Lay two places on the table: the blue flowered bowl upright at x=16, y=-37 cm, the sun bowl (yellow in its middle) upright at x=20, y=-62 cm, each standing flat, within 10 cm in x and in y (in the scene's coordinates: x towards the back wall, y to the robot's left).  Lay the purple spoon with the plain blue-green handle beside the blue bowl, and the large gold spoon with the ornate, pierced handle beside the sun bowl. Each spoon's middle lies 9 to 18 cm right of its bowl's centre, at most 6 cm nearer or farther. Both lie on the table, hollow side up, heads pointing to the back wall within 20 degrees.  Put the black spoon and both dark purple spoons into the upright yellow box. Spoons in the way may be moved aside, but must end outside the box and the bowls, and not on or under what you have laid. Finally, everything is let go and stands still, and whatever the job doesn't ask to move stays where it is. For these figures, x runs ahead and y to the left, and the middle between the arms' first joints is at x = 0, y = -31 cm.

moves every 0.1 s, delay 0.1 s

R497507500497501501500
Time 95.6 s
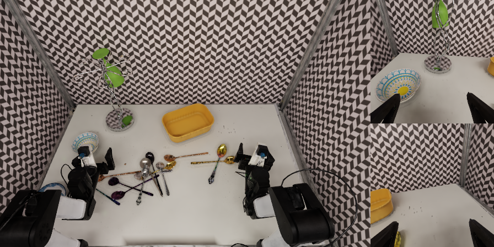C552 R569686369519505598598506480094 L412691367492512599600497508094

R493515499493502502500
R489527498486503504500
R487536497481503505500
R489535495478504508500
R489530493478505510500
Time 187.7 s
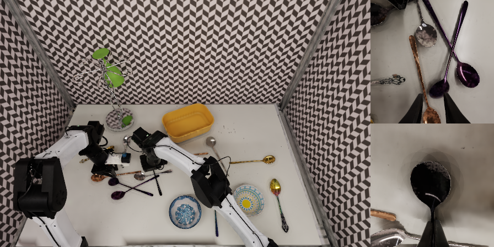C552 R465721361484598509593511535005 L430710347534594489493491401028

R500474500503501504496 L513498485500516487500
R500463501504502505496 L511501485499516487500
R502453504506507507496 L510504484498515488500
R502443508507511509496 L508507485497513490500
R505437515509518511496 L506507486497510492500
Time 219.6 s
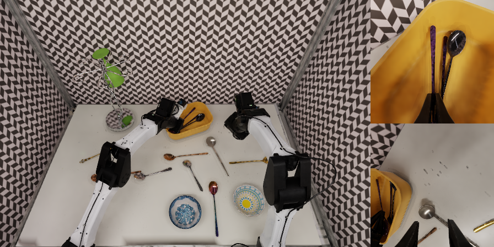C552 R552692394491588546570539440039 L495714420541572556580501441004

L504496505
L504496505
L504495505
L504495505
L503495505
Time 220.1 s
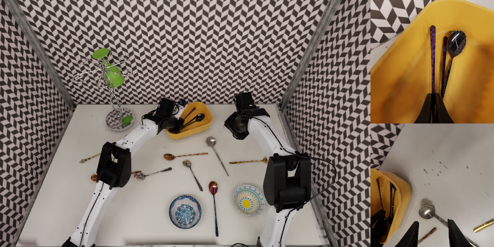C552 R552692394491588546570539440039 L496715421541572556580501441004

L503494504
L502494503
L502494503
L502495503
L502495502
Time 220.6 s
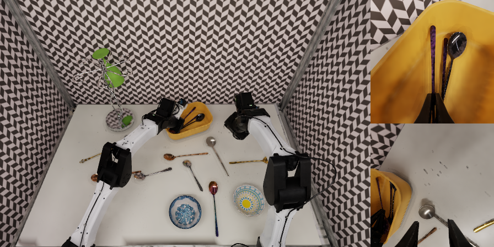C552 R552692394491588546570539440039 L496714421541572557581501441004

L501496501
L501497501
hold
hold
hold
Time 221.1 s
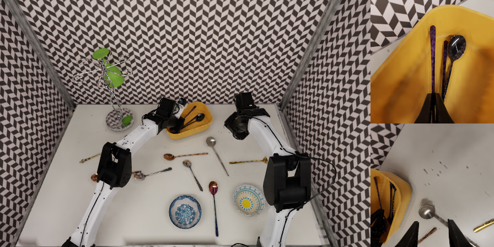C552 R552692394491588546570539440039 L496713422541571557581501441004

L500499499500501500517
L500499499500501500517
L500499499500500500513
hold
hold
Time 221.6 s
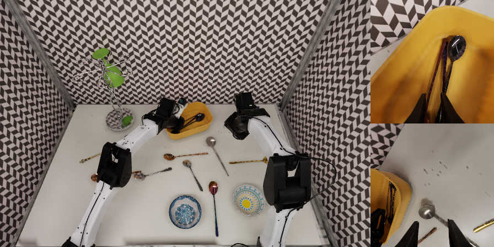C552 R552692394491588546570539440039 L496713422542570558581501441020

hold
L499496498
L498492496500500500500
L498488495501500499500
L497484494
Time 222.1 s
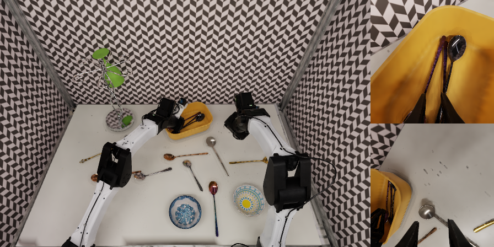C552 R552692394491588546570539440039 L496715421541571557581501441020

L496467494505500497500
L496454495508500496500
L491444492509500495500
L488438492511499495500
L480447485508499497500
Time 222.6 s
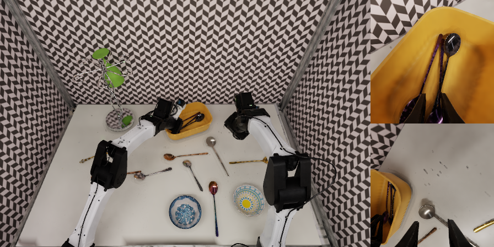C552 R552692394491588546570539440039 L493705416543568559580501441020

L473457479505499499500
L467469476503499500507
L463477476502498501507
L464481477501499502508
L467481478501499502505
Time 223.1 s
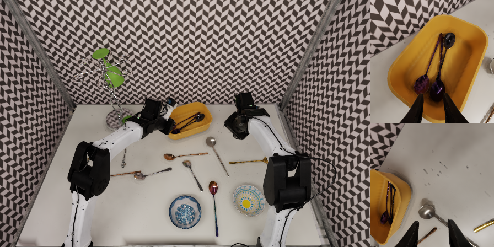C552 R552692394491588546570539440039 L481698405541569560582502443030

L473482480501500502506
L476484481501500502500
L479486484501500503506
L481489484499500503505
L483491486498500504500
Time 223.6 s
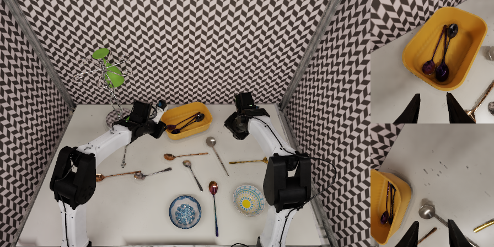C552 R552692394491588546570539440039 L475694400539570560582503443039

L483494486497499504500
L484496486497499505500
L484497487496499505500
L484496488496498505500
L483495489497498505500
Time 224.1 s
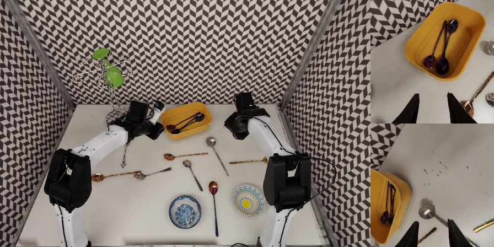C552 R552692394491588546570539440039 L472694396537573557582503443039

L483493490498498504500
L483491490500498504500
L485493492500498503500
L488496493500499503500
L490497495499499503500
